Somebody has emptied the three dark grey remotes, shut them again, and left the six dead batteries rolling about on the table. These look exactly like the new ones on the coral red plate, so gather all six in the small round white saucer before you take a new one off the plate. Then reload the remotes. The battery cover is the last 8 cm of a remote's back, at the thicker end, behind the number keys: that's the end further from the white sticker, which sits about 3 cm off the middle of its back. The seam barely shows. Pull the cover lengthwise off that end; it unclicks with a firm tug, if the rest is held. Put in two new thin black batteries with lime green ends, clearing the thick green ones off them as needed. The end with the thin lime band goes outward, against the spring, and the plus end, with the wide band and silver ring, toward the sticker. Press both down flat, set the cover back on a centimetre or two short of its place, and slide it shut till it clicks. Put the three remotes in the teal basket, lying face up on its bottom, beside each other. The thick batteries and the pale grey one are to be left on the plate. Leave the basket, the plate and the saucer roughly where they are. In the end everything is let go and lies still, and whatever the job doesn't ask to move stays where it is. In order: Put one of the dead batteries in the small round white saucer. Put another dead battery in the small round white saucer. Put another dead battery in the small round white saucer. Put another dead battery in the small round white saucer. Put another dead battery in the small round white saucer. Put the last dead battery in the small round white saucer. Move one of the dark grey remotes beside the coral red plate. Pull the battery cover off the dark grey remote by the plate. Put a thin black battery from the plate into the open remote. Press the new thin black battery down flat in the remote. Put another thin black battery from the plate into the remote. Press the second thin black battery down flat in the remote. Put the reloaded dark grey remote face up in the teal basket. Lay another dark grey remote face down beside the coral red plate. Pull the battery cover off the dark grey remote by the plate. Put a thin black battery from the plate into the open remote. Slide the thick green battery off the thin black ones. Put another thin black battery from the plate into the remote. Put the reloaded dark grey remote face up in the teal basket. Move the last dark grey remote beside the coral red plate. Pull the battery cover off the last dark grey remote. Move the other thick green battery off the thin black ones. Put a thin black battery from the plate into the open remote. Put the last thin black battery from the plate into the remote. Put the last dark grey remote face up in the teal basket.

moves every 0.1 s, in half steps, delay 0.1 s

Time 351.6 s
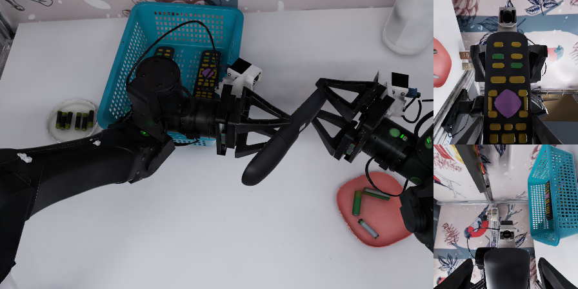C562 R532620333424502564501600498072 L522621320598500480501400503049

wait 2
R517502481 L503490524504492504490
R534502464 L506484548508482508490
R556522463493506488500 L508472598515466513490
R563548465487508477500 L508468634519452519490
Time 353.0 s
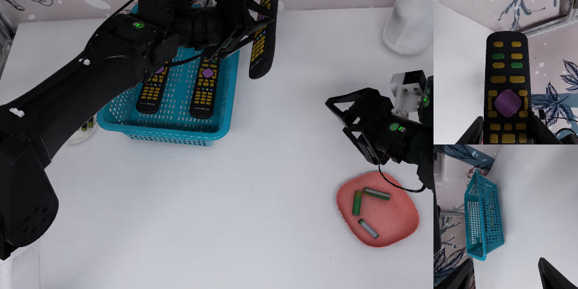C562 R547644338450559563560576477072 L514622375580543541552415487049

R545604394442450408500 L371650564507482602490
R551592376438444413500 L364652548504488600490
R550570372436438421500 L363648528498498598490
R549552378435434429500 L367640520494504594490
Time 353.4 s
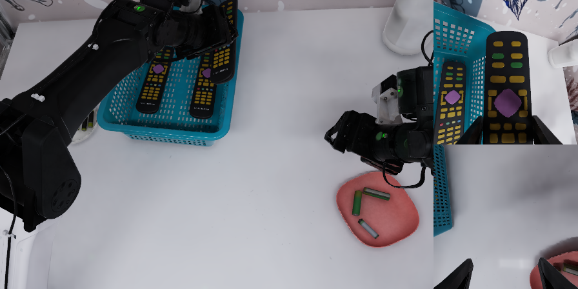C562 R553656329471588539590539480072 L496644386549571550585449490049

R545538386439438441500 L382616511494508584490
R539528390442442449500 L396596505493508572490
R534520400450454460500 L422566497494508556490
R528514417459464470500 L442546499496506542490
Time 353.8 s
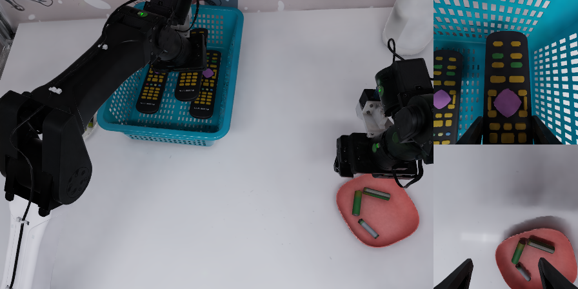C562 R558661319490599513600509502072 L480662389519587546598485489049

R521508435469478479500 L464522500497504526490
R514506447475486487500 L476510501499502516490
R506504458480492493500 L484504499498500510490
R504506462482496495500 L488504499498500506490
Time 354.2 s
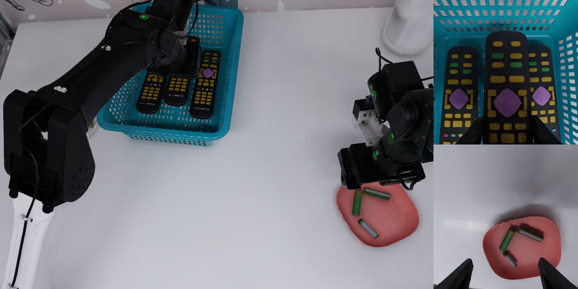C562 R561661315499600505599501512072 L475666389510588546599496486049

R502506464484496497500 L490506496
R502506464484496497500 L492504496
R501506468486498497500 L492504496
R501504474488498499500 L494504496
